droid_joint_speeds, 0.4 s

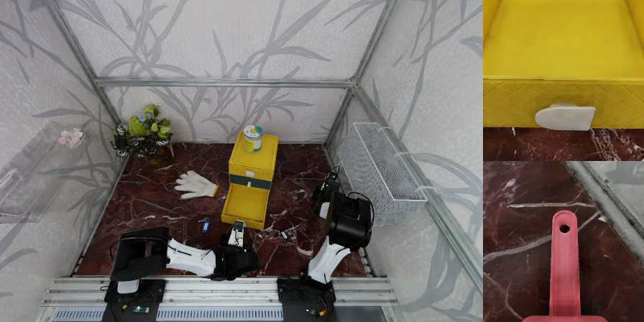R joints -20 104 37 33 4 2, 405 -468 37, 75 -35 -56, -42 -91 1, 49. L joints -82 112 55 -1 -57 -52, 190 -64 51, 86 -18 -48, -21 -98 -1, 74. Camera -122 -65 887, 64 -1 -77, 0 -100 1

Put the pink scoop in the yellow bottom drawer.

[0.00, -0.01, 0.01, -0.02, 0.00, 0.01, 0.94, 0.00, 0.00, 0.00, 0.00, 0.00, 0.00, 0.18]
